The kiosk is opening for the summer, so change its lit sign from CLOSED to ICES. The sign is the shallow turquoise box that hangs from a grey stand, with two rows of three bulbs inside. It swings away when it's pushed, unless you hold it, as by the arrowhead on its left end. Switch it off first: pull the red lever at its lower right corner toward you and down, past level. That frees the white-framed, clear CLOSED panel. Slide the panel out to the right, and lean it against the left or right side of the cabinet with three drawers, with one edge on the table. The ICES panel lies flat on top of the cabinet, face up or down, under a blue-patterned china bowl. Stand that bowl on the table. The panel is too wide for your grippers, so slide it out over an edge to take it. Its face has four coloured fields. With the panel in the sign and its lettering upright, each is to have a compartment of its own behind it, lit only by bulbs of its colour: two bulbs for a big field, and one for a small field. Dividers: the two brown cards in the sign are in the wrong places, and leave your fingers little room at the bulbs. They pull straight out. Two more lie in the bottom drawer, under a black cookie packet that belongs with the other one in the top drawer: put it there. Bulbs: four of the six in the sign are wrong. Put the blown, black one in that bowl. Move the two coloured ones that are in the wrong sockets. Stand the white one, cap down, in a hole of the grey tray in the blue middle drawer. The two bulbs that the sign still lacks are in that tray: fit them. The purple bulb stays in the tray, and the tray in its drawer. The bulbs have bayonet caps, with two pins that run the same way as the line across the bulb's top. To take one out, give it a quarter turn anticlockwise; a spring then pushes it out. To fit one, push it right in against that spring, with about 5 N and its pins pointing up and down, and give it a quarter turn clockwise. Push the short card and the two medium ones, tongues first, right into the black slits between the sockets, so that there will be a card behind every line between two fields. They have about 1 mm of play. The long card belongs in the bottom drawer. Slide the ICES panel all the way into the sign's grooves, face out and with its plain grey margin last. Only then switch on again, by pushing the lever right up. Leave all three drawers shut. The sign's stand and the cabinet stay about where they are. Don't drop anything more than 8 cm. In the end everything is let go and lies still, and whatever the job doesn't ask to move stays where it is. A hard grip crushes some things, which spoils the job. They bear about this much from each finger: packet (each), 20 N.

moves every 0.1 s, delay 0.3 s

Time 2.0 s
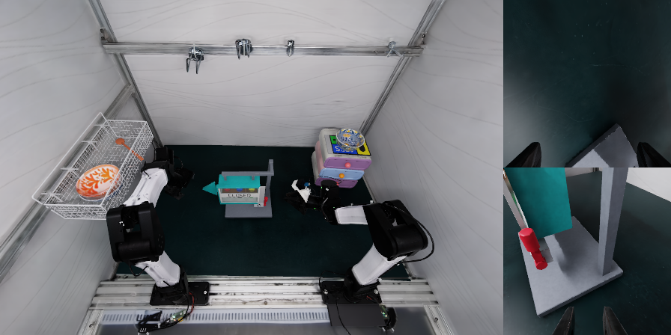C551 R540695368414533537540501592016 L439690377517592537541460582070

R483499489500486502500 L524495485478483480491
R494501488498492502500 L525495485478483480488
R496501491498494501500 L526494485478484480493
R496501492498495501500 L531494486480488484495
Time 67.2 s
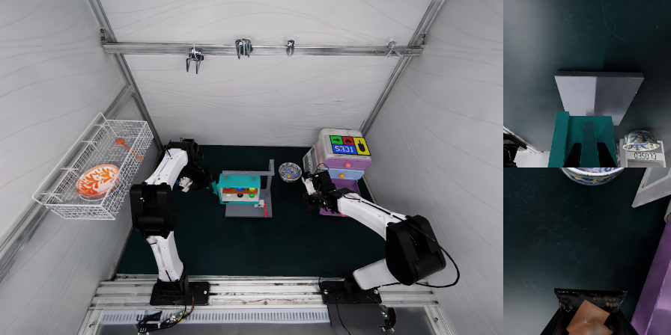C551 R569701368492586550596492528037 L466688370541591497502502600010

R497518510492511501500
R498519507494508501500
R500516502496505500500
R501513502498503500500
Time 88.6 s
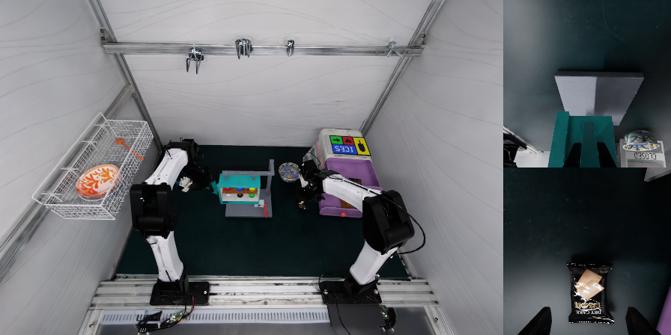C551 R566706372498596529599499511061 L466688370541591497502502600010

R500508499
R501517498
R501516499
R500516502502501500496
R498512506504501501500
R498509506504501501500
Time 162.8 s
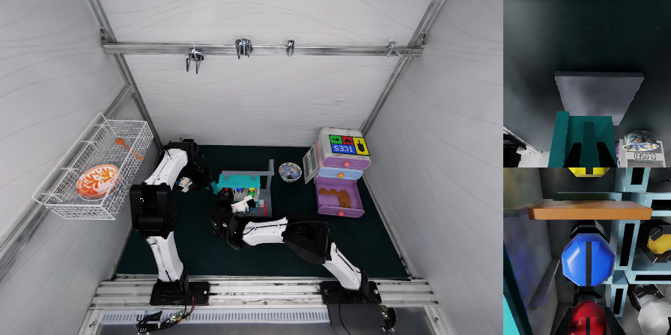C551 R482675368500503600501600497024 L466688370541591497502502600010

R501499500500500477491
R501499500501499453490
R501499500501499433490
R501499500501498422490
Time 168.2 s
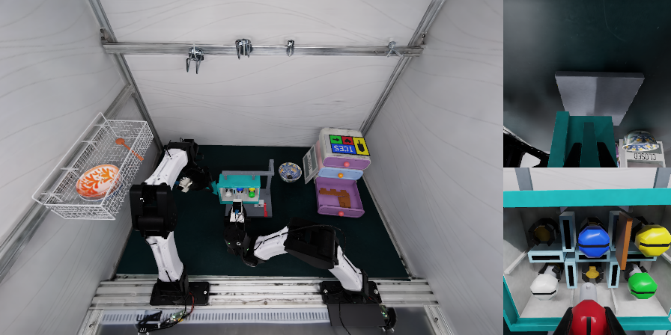C551 R493686357501504600600501499024 L466688370541591497501502600010

R502511504500503498490
R502512502500503498490
R502512502500504498490
R503512502500504498490
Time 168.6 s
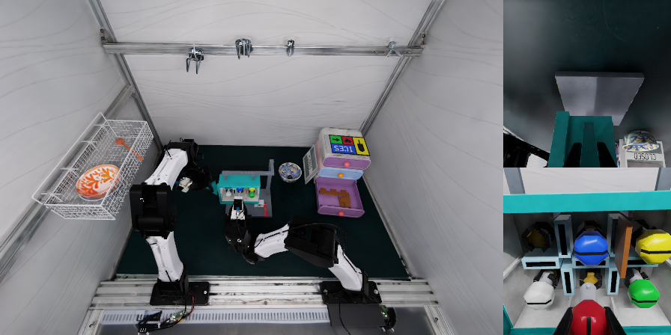C551 R493686360501504600600502499024 L466688370541591497501502600010

R503512502500504498490
R503511501500504498490
R503508501500504498490
R503503501500503499490
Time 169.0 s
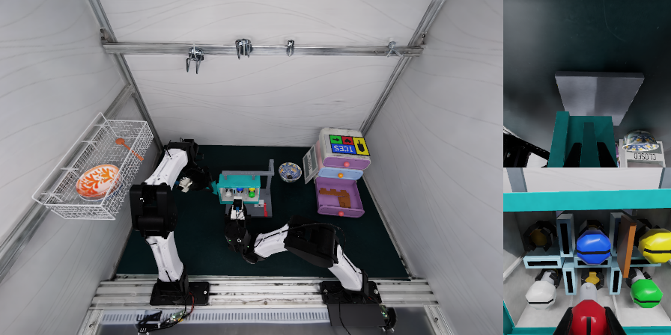C551 R493686360501504600600501499024 L466688370541591497501502600010

R502499501
R502498500
hold
hold
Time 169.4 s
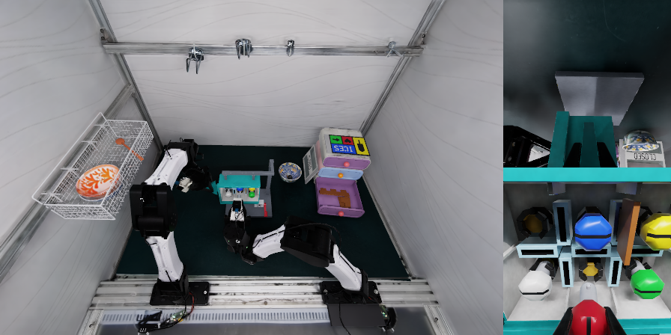C551 R493689360503504600600499497024 L466688370541591497501502600010

hold
hold
R500499502
R500499503
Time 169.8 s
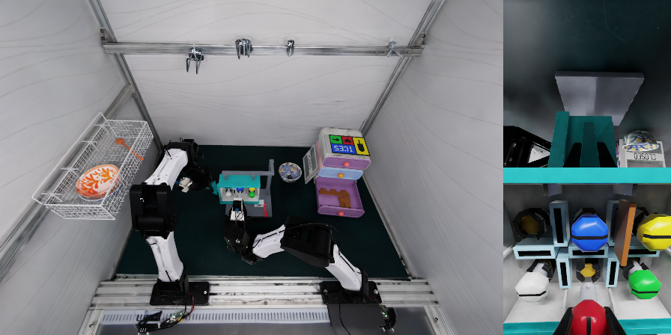C551 R494689360504504600600499496024 L466688370541591497501502600010

R501499505
R500499505
R500499506
R499499505
R497499504
R496499502500497500490
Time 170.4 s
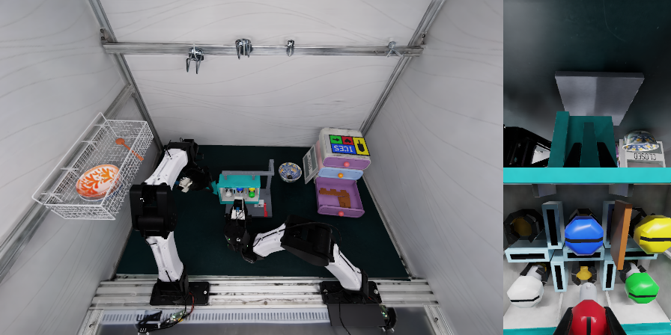C551 R495689361506504600600499494024 L466688370541591497501502600010

R496499501500497500490
R496499500500497501490
R496498500
R497499500
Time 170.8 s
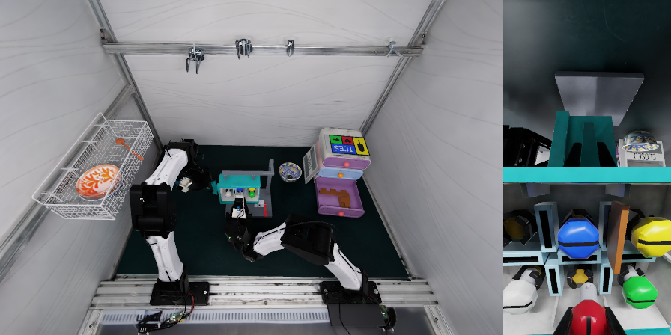C551 R496689363506504600600499494024 L466688370541591497501502600010

R498498500
hold
hold
hold
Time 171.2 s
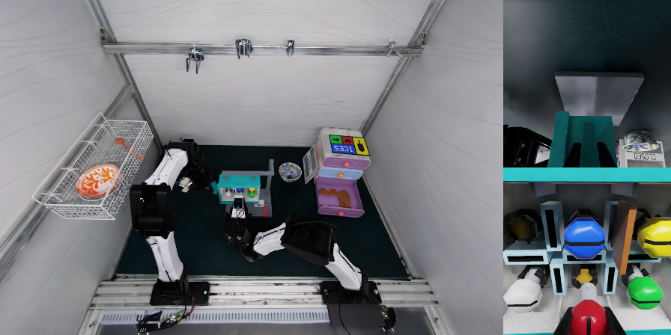C551 R495689363504504600600499496024 L466688370541591497501502600010

hold
R501498501
R500497502501499500490
R500496502
R499496503
R500498502
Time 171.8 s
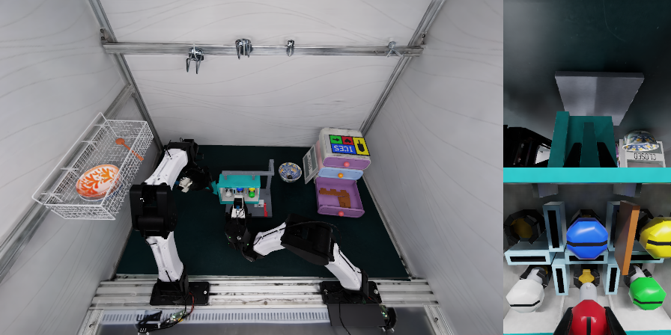C551 R494689363504504600600500496024 L466688370541591497501502600010

R500498503
R500498503
R500499503
R500499504
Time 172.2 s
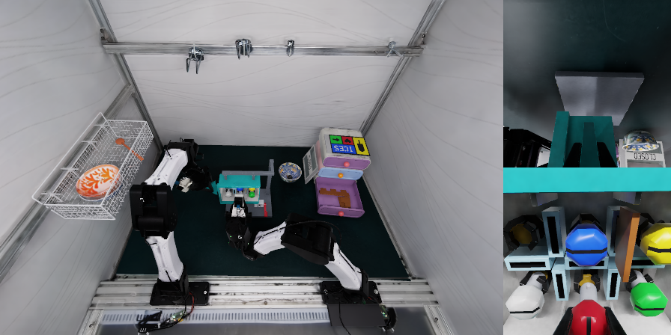C551 R494688364503503600600500497024 L466688370541591497501502600010

R500499504
R501499505500499500490
R501499505
R501499504
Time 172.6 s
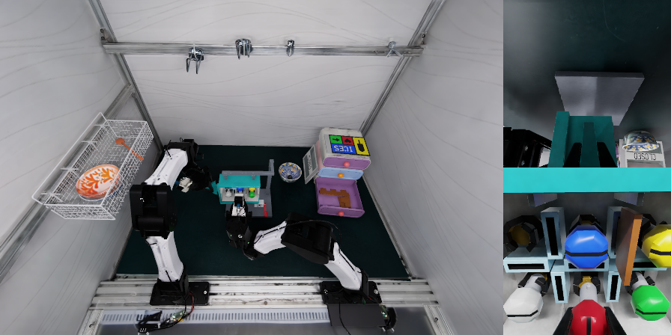C551 R494688364502503600600500498024 L466688370541591497501502600010

R502499503
R502499502
R502499502
R502499502
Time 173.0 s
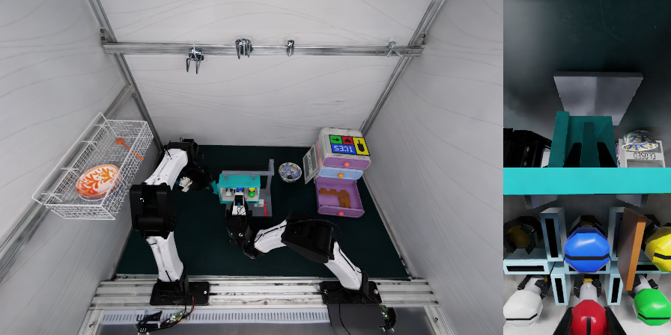C551 R494688365501503600600500499024 L466688370541591498502501600010

R502499502
R502499502
R502499502
R502499501
R502499501
R502499501
R502499501
R502499501
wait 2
R500499503
R500499506499500499490
R500499508
R499499511497501499490
R499500512497501499490
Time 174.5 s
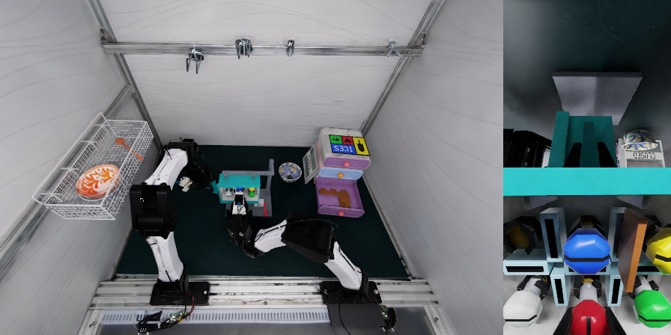C551 R494688366501503600600500499024 L466688371541591498502501600010

R499500513496501499490
R499500511497501499490
R499500508
R499500506
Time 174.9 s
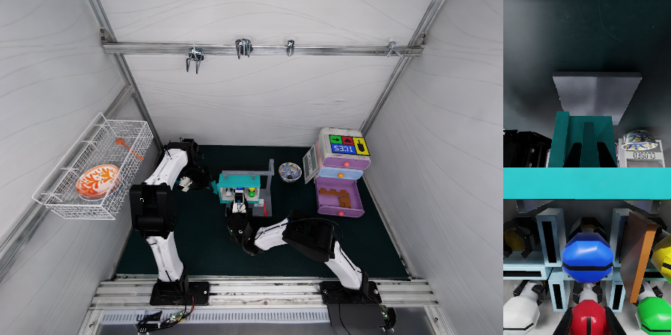C551 R494688368501505600600499499024 L466688371541591499502501600010

R499500505
R499500504
R499500504
R499500503
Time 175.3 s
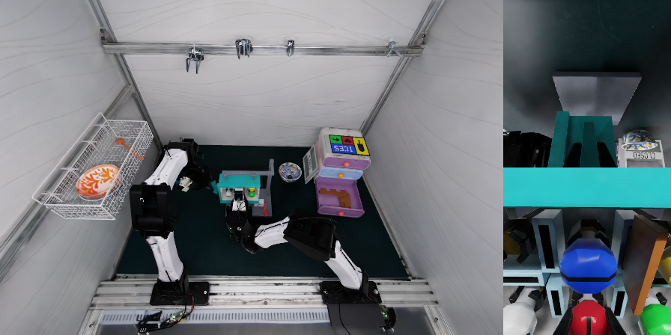C551 R494688369501506600600499499024 L466688371541591499502501600010

R499500502
R499500502 L500500498
L500500498
L500500498
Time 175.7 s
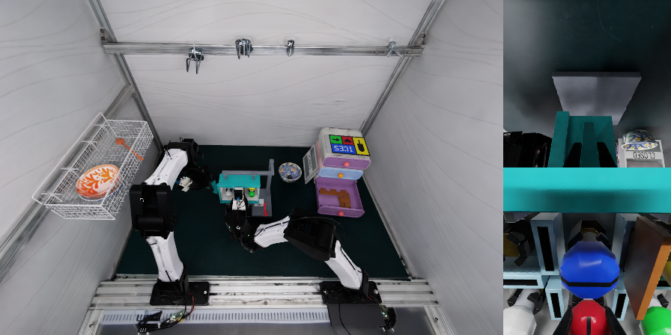C551 R494688370502507600600498498024 L466688371541591499502500600010

L500500498
L500500497
L500500498
R500500501500501524490 L500500498
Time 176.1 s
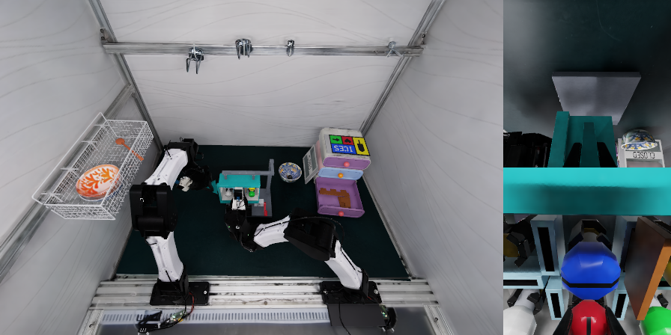C551 R494688370502507600600498498024 L466688371541591499502500600010

R500500501500502546490 L500500498
R499500501500502542490 L500500498
R499500501500502529490 L500500498
R500500501500503538490 L500500498
R500500501500504554490 L500500498
R500500501500505569490 L500500498
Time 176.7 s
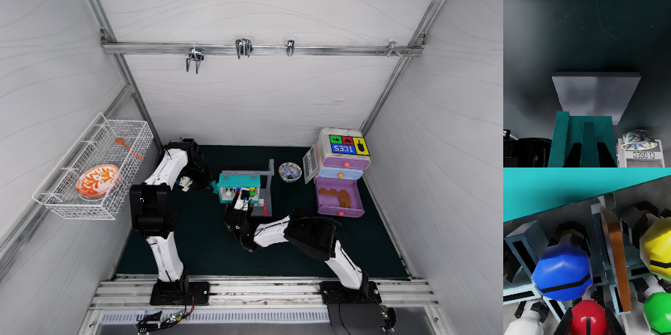C551 R494688370501508600595531496024 L466688371541591499502500600010

R500500501500505577490 L500500498
R500500501500504558490 L500500498
R501500501500503537490 L500500498
R501500501500503542490 L500500498
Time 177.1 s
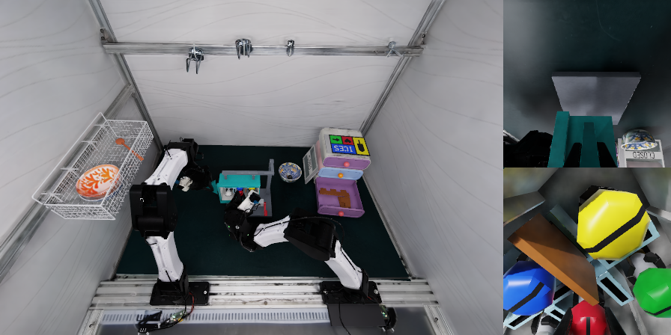C551 R494688370501508600571570494024 L466688371541591499502500600010

R501500501500504555490 L500500498
R501500498500504546490 L500500498
R501501495500503530490 L500500498
R501501494500502515490 L500500498
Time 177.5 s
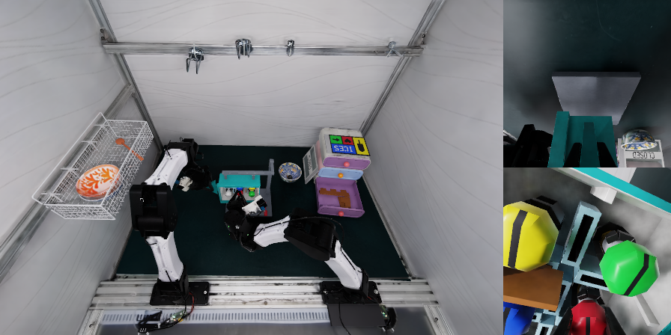C551 R494687370501508600530595492024 L466688371541591499502500600010

R501501494500501507490 L500500498
R501501494
R501501495
R500501495
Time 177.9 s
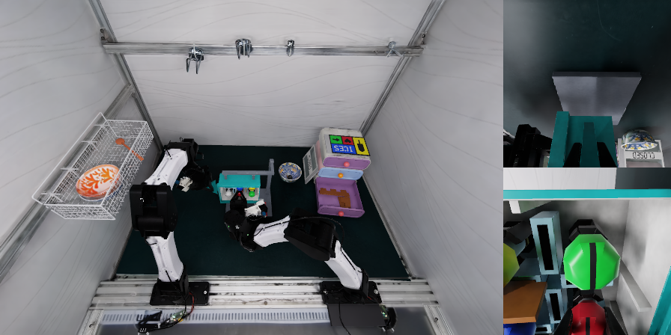C551 R494687370501508600499600492024 L466688371541591499502501600010

R500501495
R500501495
R500501495
R501501495
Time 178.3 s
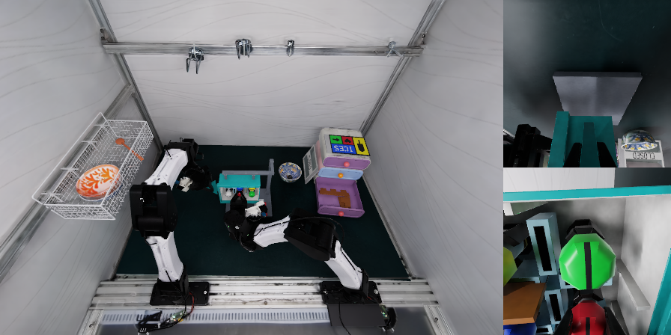C551 R494687370501508600497600492024 L466688371541591499502501600010

R500501495
R500502495
R500502495
R501501495
R500501495
R501502495500500499515
R500501495500500499515
R500501495500500499511
R500499495 L500500504503502500490
R500499495 L500500504502502500490
